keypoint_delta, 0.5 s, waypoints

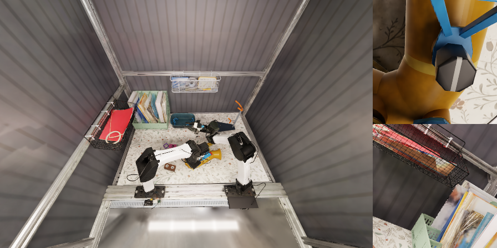R -2 633 505, -98 -19 9, 18 -51 84, 22. L 34 789 274, 0 100 0, 61 0 -80, 15. Camera 897, -1 77 63, 100 1 0

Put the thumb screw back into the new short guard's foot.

R500500500501498503499502496 L500508501469500512532500491
